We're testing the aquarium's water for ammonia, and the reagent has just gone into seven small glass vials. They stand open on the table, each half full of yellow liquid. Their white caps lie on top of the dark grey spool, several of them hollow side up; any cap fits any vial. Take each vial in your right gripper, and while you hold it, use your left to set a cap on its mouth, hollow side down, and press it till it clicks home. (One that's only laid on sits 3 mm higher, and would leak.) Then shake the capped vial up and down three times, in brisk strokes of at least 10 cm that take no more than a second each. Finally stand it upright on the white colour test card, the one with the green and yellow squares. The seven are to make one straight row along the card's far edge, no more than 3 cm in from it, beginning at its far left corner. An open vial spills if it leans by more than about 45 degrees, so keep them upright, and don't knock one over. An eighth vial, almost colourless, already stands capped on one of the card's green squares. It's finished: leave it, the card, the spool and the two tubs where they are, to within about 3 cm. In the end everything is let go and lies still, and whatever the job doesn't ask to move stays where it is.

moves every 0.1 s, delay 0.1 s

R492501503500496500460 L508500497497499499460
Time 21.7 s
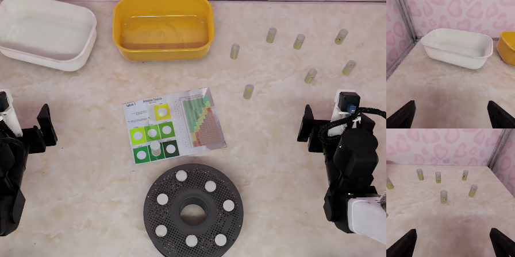C567 R577696341511536593599492492093 L415695340490536593599498511093

R485502507500492501460 L516500493494499497460
R474502512500486501468 L527497488490497496469
R464499517501481502488 L531493486487495494488
R456492523504477502493 L532494484484493494494
R452489524504474502500 L529499481481491493500
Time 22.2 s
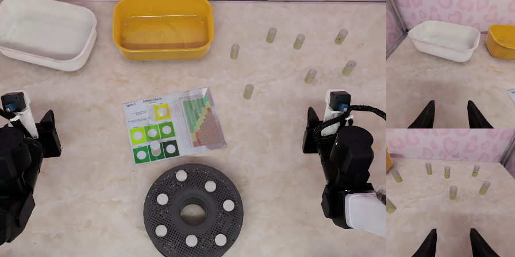C567 R569700345495540592600495507042 L429692336495547588599494509042

R451490523505474502500 L527506477479489494500
R451489521505473502500 L526508474478489495500
R450492520504473502500 L526506474478489495500
R450492519504473502500 L525503473479488495500
R451494518504473502500 L525502474479488495500
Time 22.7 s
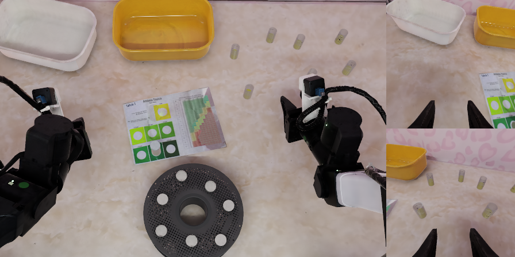C567 R555699353470537588594498533042 L444691330496565576598488515042

R452498515502474502500 L525505473478489496500
R459502511502477502500 L524507471477489497500
R464504508501479502500 L525505471478490497500
R473505505501483501500 L525504471478490498500
R478504505502486501500 L526503471478491497500
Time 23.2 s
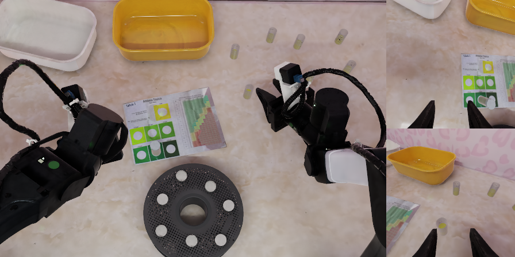C567 R543702358448536578583500555042 L461690322498582557595485526042

R483503503502488501500 L527504470478491497500
R486503503502490501500 L528504468477492496500
R489502503503492500500 L529503468477492496500
R491500504503494500500 L529502468477493497500
R492498504503496500500 L530501468477493497500
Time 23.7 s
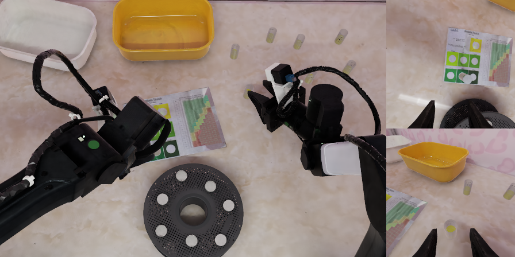C567 R540706358443537573579502561042 L475689316502592539593483534042

R493495504504496501500 L530502467477493497500
R494493504504497501500 L529502466476493497500
R494493504504497501500 L528502466476494497500
R494492504504497500500 L529501466476494498500
R494493504504497500500 L529500465476494498500
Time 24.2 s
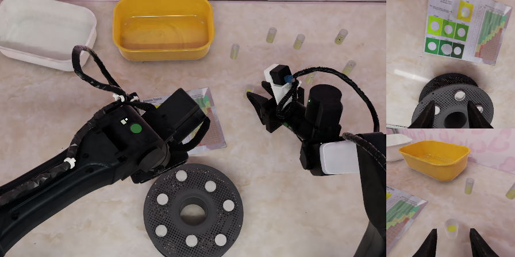C567 R540705359442536573579501562042 L493687308510598516589484543042

R495494503503497500500 L530500465476494498500
R496496501502498500500 L529500465475494498500
R497499499 L529501465475494498500
R498500499 L529501464475495499500
L528502464475495499500
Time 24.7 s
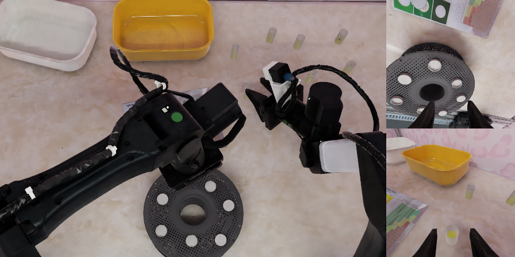C567 R539704359440534573577500563042 L508686301518598497586485550042

L525502466477495499500
L515502471480496501500
L511502474482496502500
L509502477484497502500
L507503478486497502500
